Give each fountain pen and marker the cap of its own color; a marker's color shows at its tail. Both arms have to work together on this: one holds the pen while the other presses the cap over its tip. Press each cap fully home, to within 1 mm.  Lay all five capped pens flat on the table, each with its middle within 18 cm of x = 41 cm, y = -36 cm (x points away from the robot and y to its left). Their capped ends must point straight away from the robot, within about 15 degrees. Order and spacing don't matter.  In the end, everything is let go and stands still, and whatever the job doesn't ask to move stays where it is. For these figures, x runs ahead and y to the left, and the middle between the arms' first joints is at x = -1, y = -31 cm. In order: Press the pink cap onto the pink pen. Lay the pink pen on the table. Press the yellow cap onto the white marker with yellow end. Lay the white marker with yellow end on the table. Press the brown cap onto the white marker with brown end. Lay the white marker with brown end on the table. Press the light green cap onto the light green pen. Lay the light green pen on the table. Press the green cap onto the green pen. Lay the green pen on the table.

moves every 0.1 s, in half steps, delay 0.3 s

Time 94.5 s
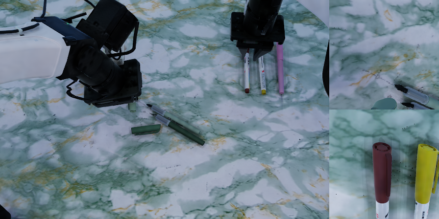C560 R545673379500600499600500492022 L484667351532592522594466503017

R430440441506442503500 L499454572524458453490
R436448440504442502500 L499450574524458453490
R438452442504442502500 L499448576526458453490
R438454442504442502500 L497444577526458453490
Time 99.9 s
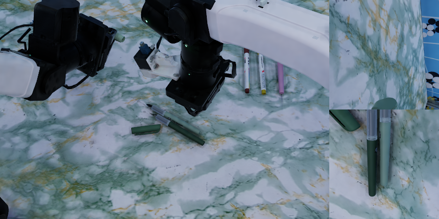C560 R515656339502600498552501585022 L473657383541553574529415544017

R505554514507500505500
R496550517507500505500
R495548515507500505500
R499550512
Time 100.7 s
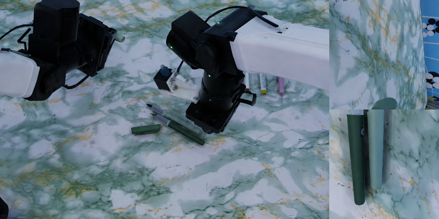C560 R521669336499600500552500586022 L473657383541553574529415544017

R506538501
R508540499
R506536501
R506536501
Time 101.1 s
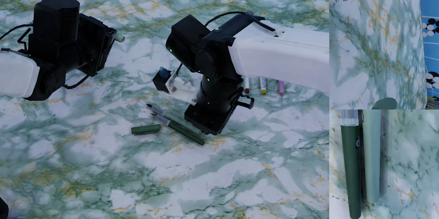C560 R521672337498600502552499586022 L473657383541553574529415544017

R506530501
R508526499
R510522497
R510520497496502496500
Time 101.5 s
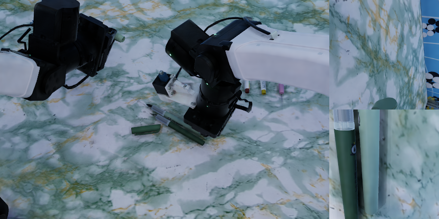C560 R520674337498600502552499586022 L473657383541553574529415544017

R510520497496502496500
R510520497496502496500
R508518497
R506512497
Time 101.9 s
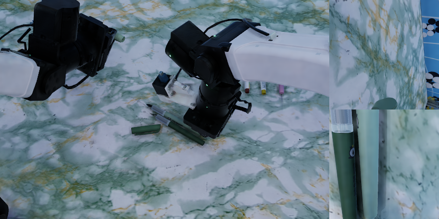C560 R520675337498600502552499586022 L473657383541553574529415544017

R502504500
hold
hold
R498498496
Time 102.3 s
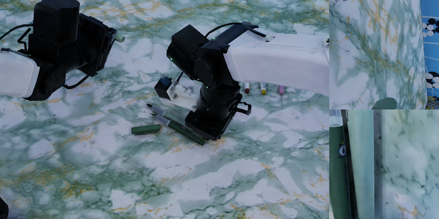C560 R521677337500600500552500585022 L473657383541553574529415544017

R495498492
R493498491
R493498491
R489498495
R486496497
R478496502
R471496507
R463496514
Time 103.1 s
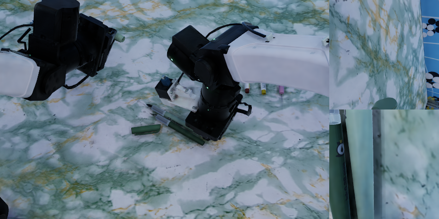C560 R522678337500600500553500585022 L473657383541553574529415544017

R460496518
R458496520
R456496522
R456496522
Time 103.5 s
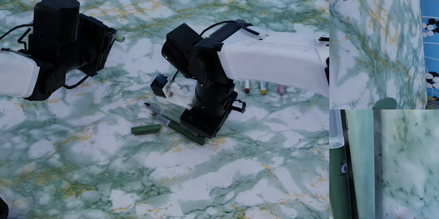C560 R519678339500600500553500585022 L473657383541553574529415544017

R458496520
R469496511
R473496507
R474496505
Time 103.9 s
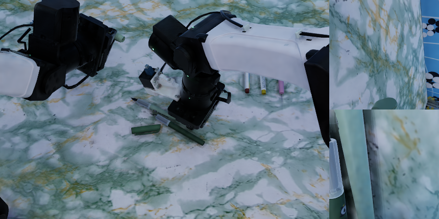C560 R513677344499600501553500585022 L473657383541553574529415544017

R473496507
R474496505
R476496502
R476496502
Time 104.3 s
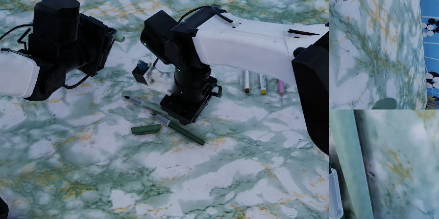C560 R510678346500600500553500585022 L473657383541553574529415544017

R476496502
R478498502
R480498500
R482498498
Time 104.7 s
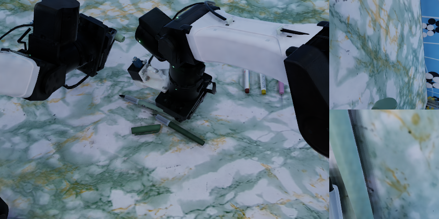C560 R508678347500600500553500585022 L473657383541553574529415544017

R483498496
R485498495
R485498495
R487498495
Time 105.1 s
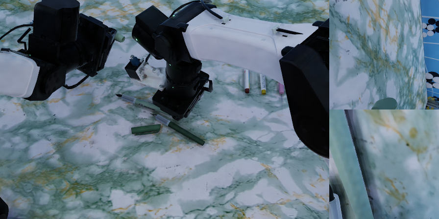C560 R507678348500600500553500585022 L473657383541553574529415544017

R494498497
hold
hold
hold
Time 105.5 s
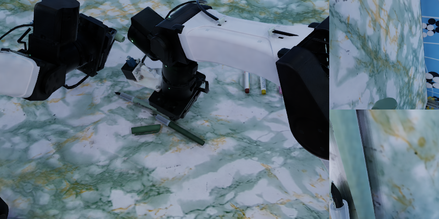C560 R505677347500600501552500585022 L473657383541553574529415544017

R502490500 L490498503500498500490
R502480502 L478500506500494500490
R496470502 L451500517500488500490
R492462505500498500500 L432500523500482500490
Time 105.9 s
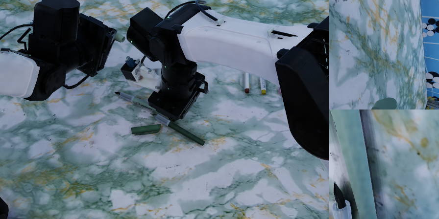C560 R505677347500600500553500585022 L473657383540553575529415544017

R494470503 L447500515500486500490
R477478506500494500500 L447500515500486500490
R459486510498490498500 L443500516500484500490
R463492510498490498500 L451500513500488500490
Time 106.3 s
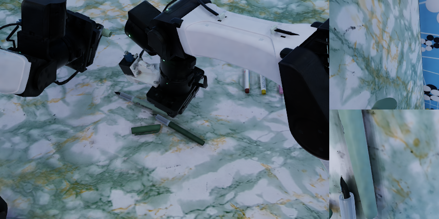C560 R504673348500600501553500585022 L465657386534553578526415546017

R457494510498488498500 L463500510500490500490
R464496506496486496500 L482500506
R457498512498486496500 L486500503500496500490
R474500503498488496500 L490500503
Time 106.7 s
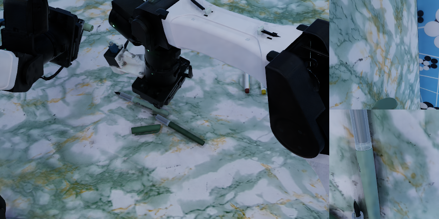C560 R497671351499600502550499586022 L456657389528553580522415548017

R485504495495490494500 L496500502
R490508497495490494500
R490506501498492496500
R496514498498494498500
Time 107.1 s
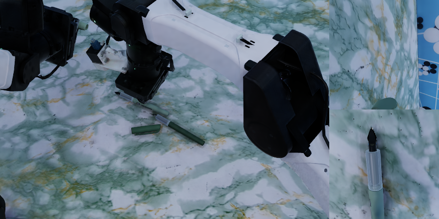C560 R490671354499600501546499589022 L454657389526553581521415549017

R503516494498496496500
R504514496
R504518496
R504524496
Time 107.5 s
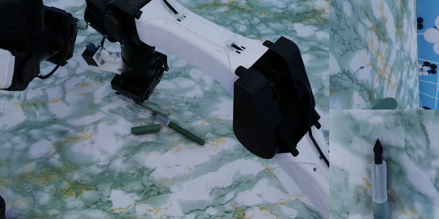C560 R488673354500600501545500589022 L454657390526553581521415549017

R502524498
R500522500
R498518500
R498514500
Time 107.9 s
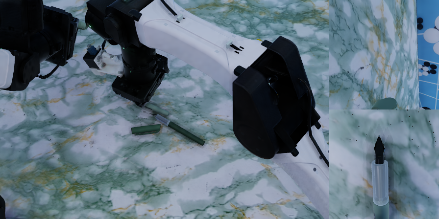C560 R489675354501600499545500589022 L454657390526553581521415549017

R498508500
R496504502
R498504500
hold
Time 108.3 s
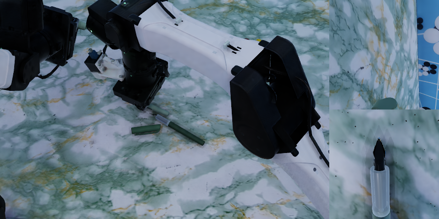C560 R489677354501600499545500589022 L454657390526553581521415549017

hold
hold
hold
hold
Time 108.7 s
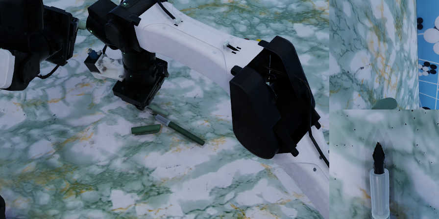C560 R489677354501600499545500590022 L454657390526553581521415549017

R498498500500498502477
R498498500500498502477
R500498502500498502490
R500498502500500502490
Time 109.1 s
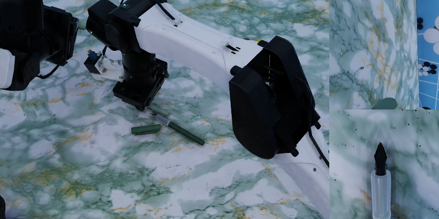C560 R489677353501600500544500590010 L454657390526553581521415549017

R500498502500500500490
hold
hold
R500490502500500502490
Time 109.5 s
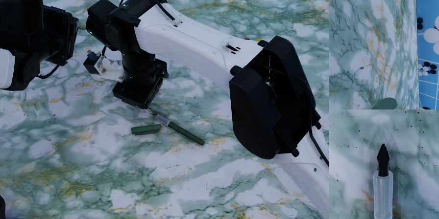C560 R489677353500600500543500590010 L454657390526553581521415549017

R500482502
R500462502504500504490
R500440502507500505490
R510420501507504509490
R516402498505506512490
R541404492497512514490 L510500495500502500490
R561418488490518517490 L521500488500506500490
R565444486485518514490 L523500488500506500490
R565456490483522516490 L540500478500510498490
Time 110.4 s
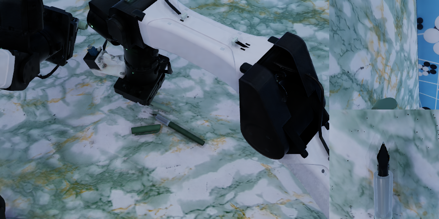C560 R490671353498600501543500590010 L454657390526553581521415549017

R561460486482522518490 L559500468502516498490
R570462477478524518490 L570500459502518496490
R568454475480524520490 L576500452502520496490
R568452479480526520490 L578492452503520494490
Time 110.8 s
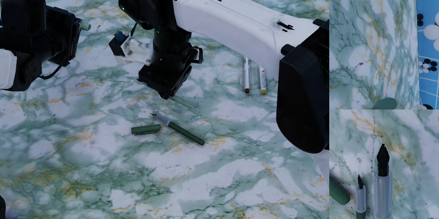C560 R502665351495600494551508586010 L457657389528553580522415548017

R563456482482524520490 L576484456505520493490
R545462484484518518490 L578482456507520493490
R530468481487512515490 L578482454507520493490
R520470482489508513490 L574484455507518493490
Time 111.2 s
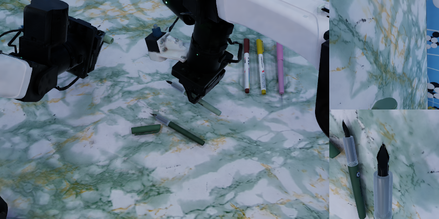C560 R517661347487598483562521576010 L471660381539554574527416547017

R510472483493504511490 L574486455505518493490
R503472488495502509490 L572484457505518493490
R499472488497502506490 L570486459505518493490
R501474490497502506490 L561488464505514493490
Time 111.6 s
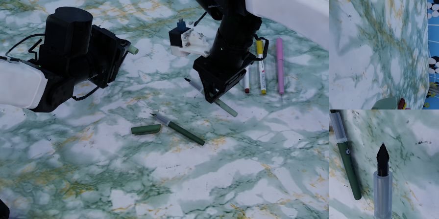C560 R522661346483596479565527571010 L482659376548553570531415543017

R501474492497502506490 L551490471505510493490
R499474492497502506490 L542492476504506496490
R499476494 L534496481504504496490
R500482498 L525496488
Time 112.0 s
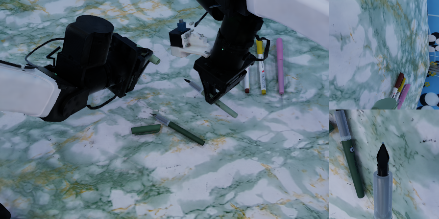C560 R522660345482596478564529571010 L494658369557551565533414538017

R498488502 L521494490504502498490
R498494504 L519492490
R498498504 L521492488
R498500504 L521492488
